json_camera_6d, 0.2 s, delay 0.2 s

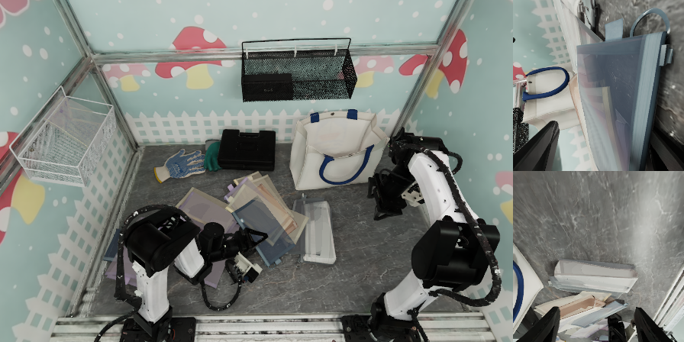R 345 103 809, -15 63 77, -3 77 -64, 69. L 10 231 902, 88 -7 47, -33 62 71, 74. Camera 886, -1 -64 -77
{"right": {"position": [0.345, 0.103, 0.809], "rotation": [0.988, 0.118, 0.096, -0.030, 0.771, -0.636], "gripper": 0.069}, "left": {"position": [0.010, 0.231, 0.902], "rotation": [0.345, 0.779, -0.524, -0.325, 0.623, 0.711], "gripper": 0.074}}

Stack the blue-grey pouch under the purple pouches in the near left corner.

{"right": {"position": [0.345, 0.104, 0.809], "rotation": [0.988, 0.118, 0.096, -0.030, 0.771, -0.637], "gripper": 0.070}, "left": {"position": [0.010, 0.225, 0.899], "rotation": [0.366, 0.774, -0.517, -0.311, 0.626, 0.715], "gripper": 0.063}}
